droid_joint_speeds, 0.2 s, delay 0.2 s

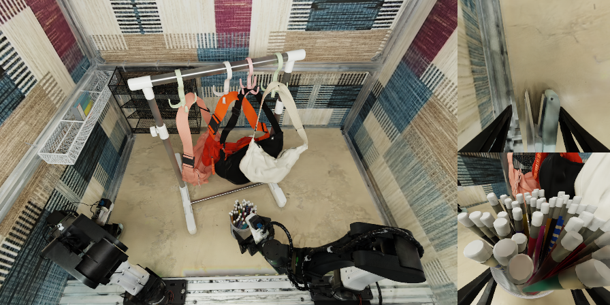R joints 77 87 18 50 40 12, 188 -4 95, 79 54 -28, 57 -82 2, 92. L joints 58 91 48 -37 23 66, 206 513 30, 41 -7 -91, -16 -99 0, 69. Camera -110 55 881, 62 0 -78, -2 -100 -1

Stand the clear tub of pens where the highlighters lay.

[0.00, 0.01, -0.01, 0.01, 0.00, 0.00, 0.00, 0.01, 0.00, 0.01, 0.00, 0.00, 0.01, 0.26]
